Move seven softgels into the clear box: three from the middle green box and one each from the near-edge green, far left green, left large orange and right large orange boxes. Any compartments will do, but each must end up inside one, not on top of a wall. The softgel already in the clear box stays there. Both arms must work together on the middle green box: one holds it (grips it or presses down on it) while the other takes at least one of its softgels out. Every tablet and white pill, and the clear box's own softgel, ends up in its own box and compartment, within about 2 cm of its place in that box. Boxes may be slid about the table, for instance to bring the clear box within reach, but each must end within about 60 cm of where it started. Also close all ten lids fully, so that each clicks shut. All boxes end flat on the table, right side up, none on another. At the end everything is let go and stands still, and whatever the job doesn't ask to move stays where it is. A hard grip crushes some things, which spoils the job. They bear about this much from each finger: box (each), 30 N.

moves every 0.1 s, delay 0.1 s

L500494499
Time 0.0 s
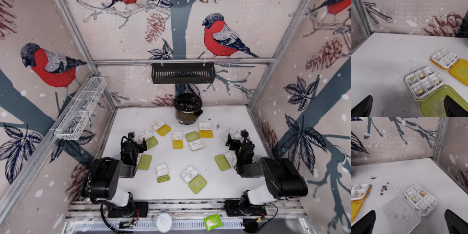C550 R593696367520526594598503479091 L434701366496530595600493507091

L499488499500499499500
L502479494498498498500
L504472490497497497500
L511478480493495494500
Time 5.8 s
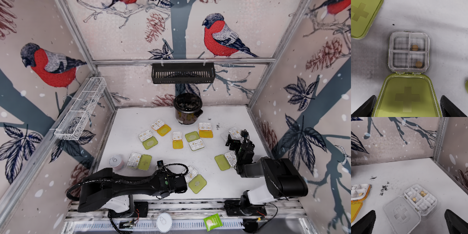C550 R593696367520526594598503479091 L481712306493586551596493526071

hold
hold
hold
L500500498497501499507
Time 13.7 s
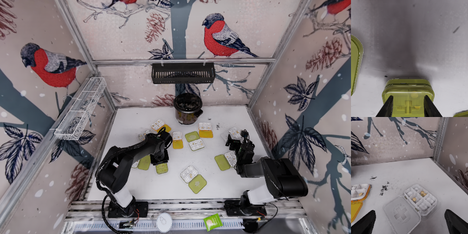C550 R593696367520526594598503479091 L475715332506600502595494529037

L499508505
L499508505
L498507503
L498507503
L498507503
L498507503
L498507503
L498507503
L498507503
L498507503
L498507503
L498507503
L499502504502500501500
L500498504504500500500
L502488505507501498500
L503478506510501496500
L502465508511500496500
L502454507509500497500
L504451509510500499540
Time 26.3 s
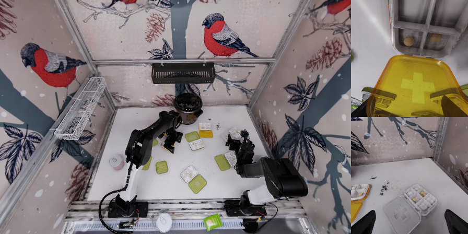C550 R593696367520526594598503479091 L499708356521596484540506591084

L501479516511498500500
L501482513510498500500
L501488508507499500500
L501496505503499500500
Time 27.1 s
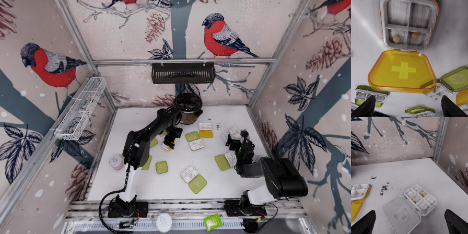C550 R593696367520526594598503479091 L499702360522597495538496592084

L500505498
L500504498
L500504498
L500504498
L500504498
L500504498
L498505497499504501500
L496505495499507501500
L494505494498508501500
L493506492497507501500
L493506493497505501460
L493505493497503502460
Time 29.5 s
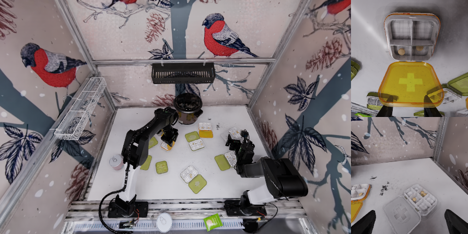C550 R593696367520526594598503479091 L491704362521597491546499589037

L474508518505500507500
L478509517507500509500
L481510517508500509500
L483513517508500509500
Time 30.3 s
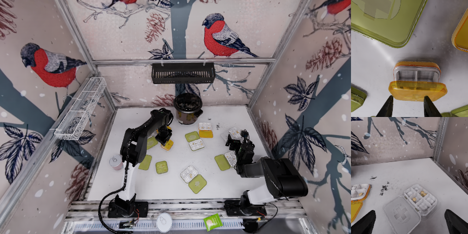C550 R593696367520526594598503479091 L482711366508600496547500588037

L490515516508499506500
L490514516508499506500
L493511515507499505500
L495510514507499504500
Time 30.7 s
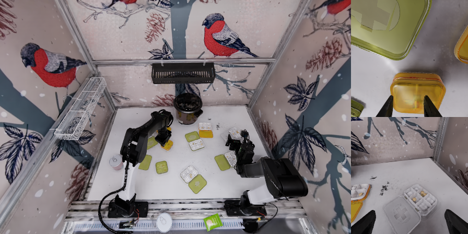C550 R593696367520526594598503479091 L480714366504600498547500588037

L494510514507499504500
L494510514507499504500
L494509514507499504500
L495509514506499504500
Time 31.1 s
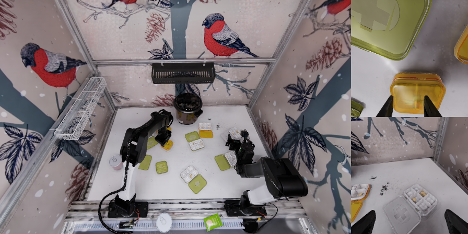C550 R593696367520526594598503479091 L480715366504600498547499588037

L495509514506499504500
L494509514506499504500
L494509514506499504500
L494509514506499504500
L495509514506499504500
L495509514506499504500
L494509514506499504500
L494509514506499504500
L495509514506499504500
R500494500 L496504513507499504500
R499488500 L497499511508499503500
R500480502497498498493 L499487508510501502500
R501475504494498496493 L501475505512502501500
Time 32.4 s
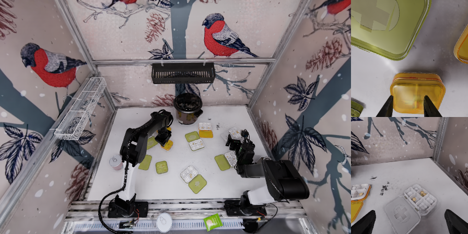C550 R593693366520526595598503479088 L480715366505600499548498588037

R502484507485496494500 L495470508511505502500
R504500507476495491500 L492465511510508501500
R507515508465492489500 L476462521509514500500
R509523506458490488500 L460460527508518501500
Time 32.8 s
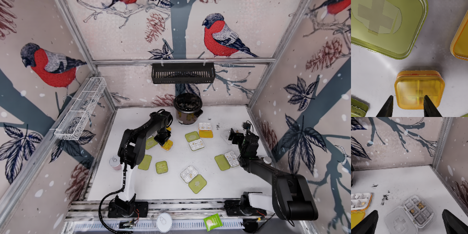C550 R595683371519534592598494482084 L478711366503600502554497584037

R510524505454488488500 L438455537508520501500
R509528502451487489500 L424453540507520502500
R508533498449485490500 L427457536506518503500
R509532494448484492500 L436466529503515503500
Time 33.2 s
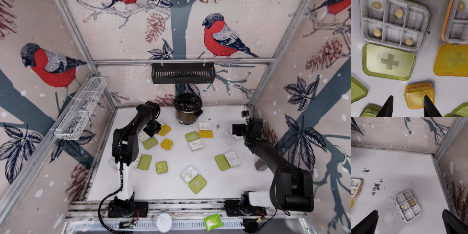C550 R600681380516563576598478497084 L456698379505599509565490576037

R509529491449482494500 L457482516500510503500
R509525489450482495500 L472489509498506503500
R507523485451481498500 L487493503499504502500
R506521483452481500500 L494492504
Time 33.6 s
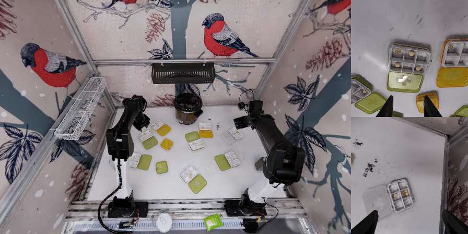C550 R605682388513587548595475520084 L445695383504600507570492571037

R505521478457484502500 L497493504502501502500
R503520474461487504500 L498493506503500501500
R499526468467491505500 L498493507504500501500
R497530470473494505500 L498493508504500501500
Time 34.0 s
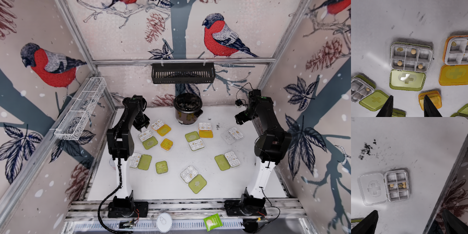C550 R609685391509597522591483538084 L445695382504600505571493571037

R495544470478497505500 L498494507504500501500
R495552477483498504500 L498495506504500501500
R496555483487499503500 L498498504
R498555490491499503500 L499499503
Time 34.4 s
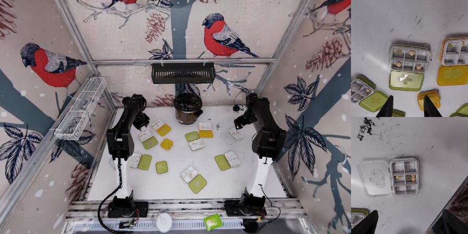C550 R608698385506600505590492542084 L444694383503600507571492570037

R499542496494499502500 L499499502
R499532497496499502500
R499520497496500502500
R499513494496500502500
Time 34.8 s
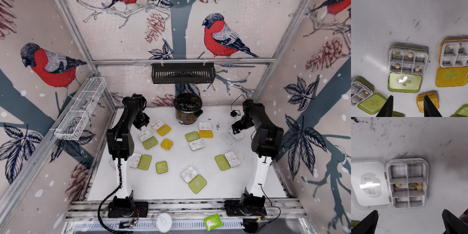C550 R608707386506600504590493542084 L444694384503600509571491570037

R499510492495500502500 L500498498
R498510491495500502500 L500497499
R498510490494500502500 L500497499
R498510489494500502500 L500497500
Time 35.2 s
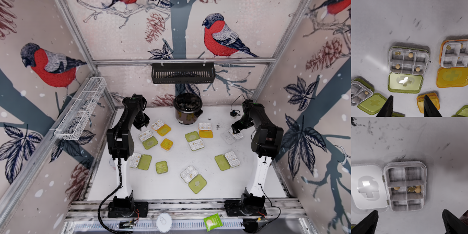C550 R608707387506600505590492542084 L444694384503600508571492570037

R498510489494500502500 L500497500
R498507491495499502500 L500496500
R498504493496499501500 L500496500
R499501495 L500496500
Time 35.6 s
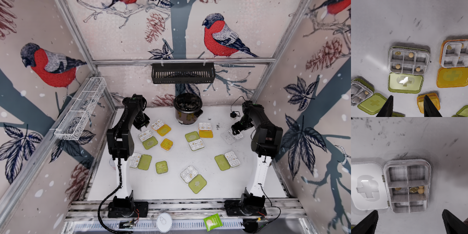C550 R608709385505600501590495542084 L444694384503600508571492570037

R499499498 L500496500
L500497500
hold
hold
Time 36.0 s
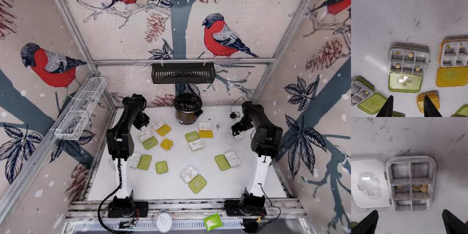C550 R607710384504600500590496543084 L444694384503600509571491570037

R500499502
R500499502
R500499502
R500499502
R501499502
R501499502
R500500503
R498501506501499500500
R496504510501498500500
R495506513502497500500
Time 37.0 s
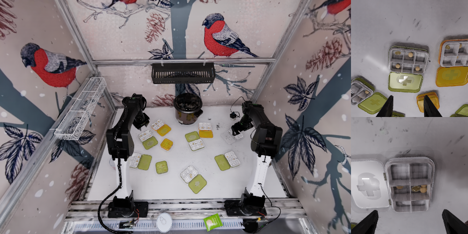C550 R608710385504600501590496543084 L444693384503600509571491570037

R493509511501497500500
R492511510500497500500
R494512509500498500500
R496513507499498500500
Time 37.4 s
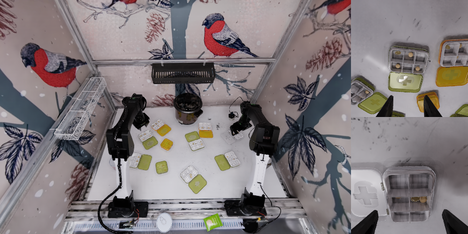C550 R607713388504600500589496545084 L444693384503600509571491570037

R497513504498499500500
R498513504
R497510502499499500500
R497508502
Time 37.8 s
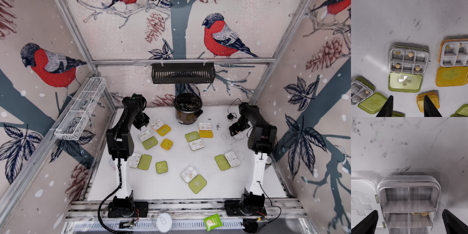C550 R607717388504600497589498545084 L444693384503600509571491570037

R497505502
R498504502
R497503502
R497503502
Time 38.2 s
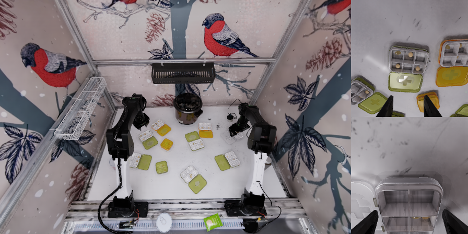C550 R607718388504600497589498545084 L444693384503600509571491570037

R497503501
R497503501
R497503501
R498503500
R499503499
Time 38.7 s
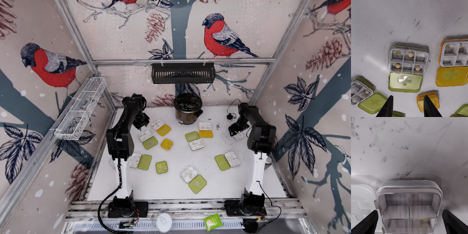C550 R606718389504600498589497546084 L444693384503600509571491570037

R500503498
R501502498
R501501498
R501501498
R501501498
R500501498
R501501498
R500501498
R501501498
R501501498499500500484
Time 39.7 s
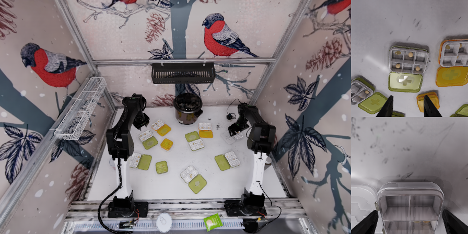C550 R606718389504600498589497546084 L444693384503600509571491570037

R500501498499500500484
R502500500499501499491
R502501500
R502501500
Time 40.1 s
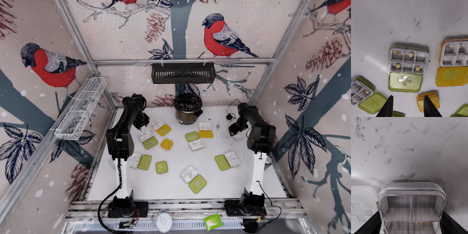C550 R605718389503600498589499546072 L444693384503600509571491570037

R502500500
R502497500500501499506
R502494501501500499500
R503487502503500499500
R503480504505500499500
R503475503504501499500
R502471503504500499500
R501466502503500499500
R500463503502500500500
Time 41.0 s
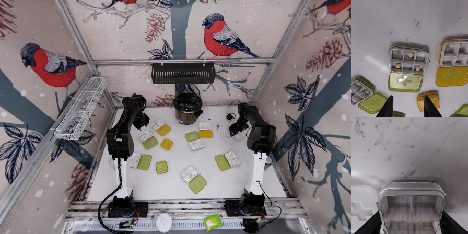C550 R606717388504600496589499546072 L444693384503600509571491570037

R499466503
R499473501
R498484497
R498486498
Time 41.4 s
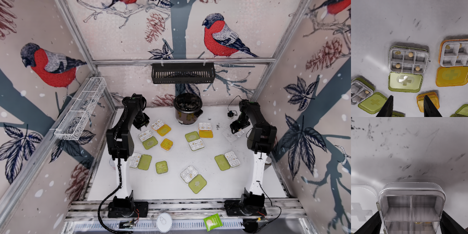C550 R606711389504600496589498546072 L444693384503600509571491570037

R498486502
R499486503
R499486504
R499487505503500501500
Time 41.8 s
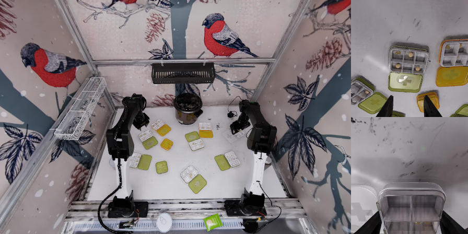C550 R606711388504600495589499546072 L444693384503600509571491570037

R498487505503500501500
R499490504
R499496500
R499498499
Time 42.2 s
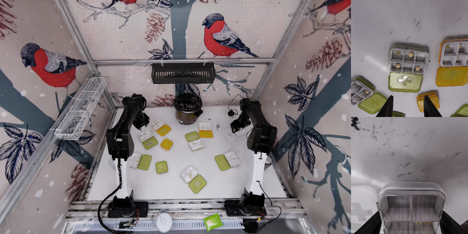C550 R606709389504600497589497546072 L444693384503600509571491570037

R499498500
R499498500
R498498500
R498498500
R499498500
R500498500
R500498500
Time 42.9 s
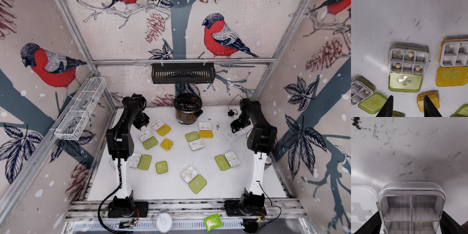C550 R606709389504600497589498546072 L444693384503600509571491570037

R500498500
R500498500
R496498498500501500500
R492498497500502500500
R481497492501503500500
R469495491502504499500
R453493487503504499500
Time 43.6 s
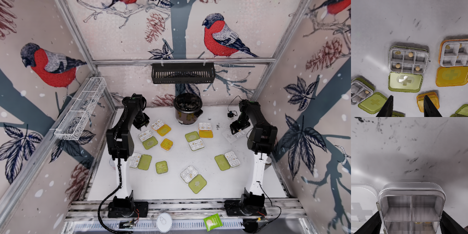C550 R602710384503600493589500545072 L444693384503600509571491570037

R444492489505504499500
R441494486505504499500
R441496486505505499500
R441497485505506500500
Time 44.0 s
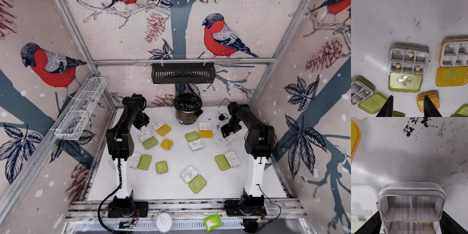C550 R582708377504600494589499546072 L444693384503600509571491570037

R441498484504506500500
R441498484504506500500
R440498484504506500500
R440498482503506500500
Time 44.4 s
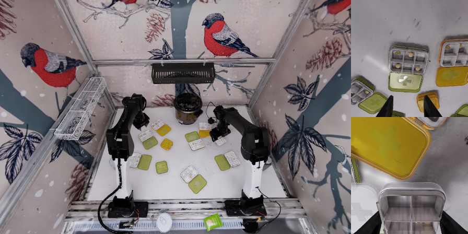C550 R563707369504600495589498545072 L444693384503600509571491570037

R439498481503506500500
R440498481503506500500
R440498480503506500500
R440498479502506500500
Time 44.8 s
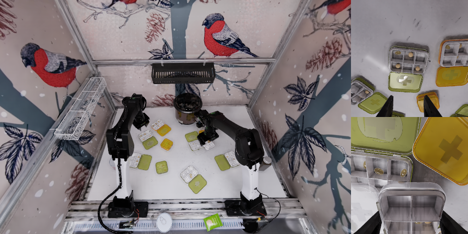C550 R542707361505600496589498545072 L444693384503600509571491570037

R440498480502506500500
R440497482502505500500
R442502482501505500500
R453511484499504498500
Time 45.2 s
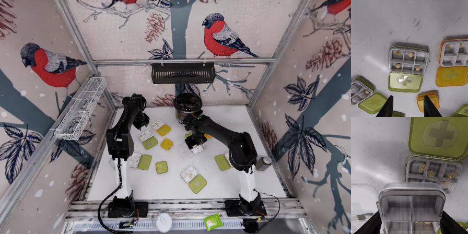C550 R522703354502600500589498545072 L444693384503600509571491570037

R464517485498503497500
R477522492498502497500
R485525496
R491529501500501498500
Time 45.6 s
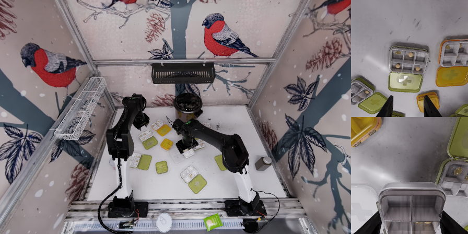C550 R513706348503600498589498545072 L444693384503600509571491570037

R493534503501501499500
R495535503
R496535503
R495529504500500498500
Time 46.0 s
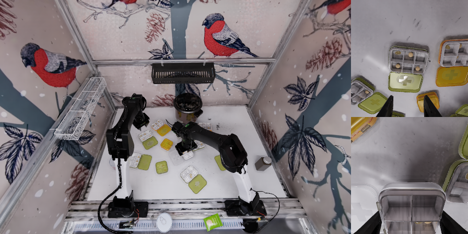C550 R513712348503600498589498545072 L444693384503600509571491570037

R495524504
R495520504
R496517503
R497515502
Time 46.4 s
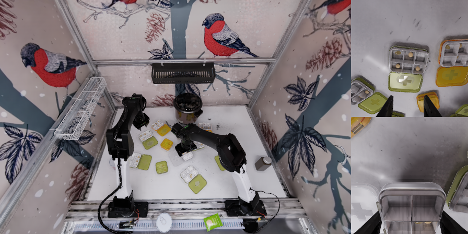C550 R512714349503600498589498545072 L444693384503600509571491570037

R497514502
R497515502
R498515502
R498512501500500498514
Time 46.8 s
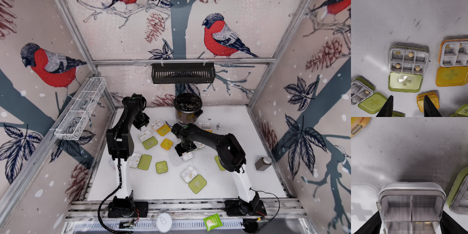C550 R512716349504600497589498545072 L444693384503600509571491570037

R498506501500501499512
R498501502501501500507
R499499502
R499499502
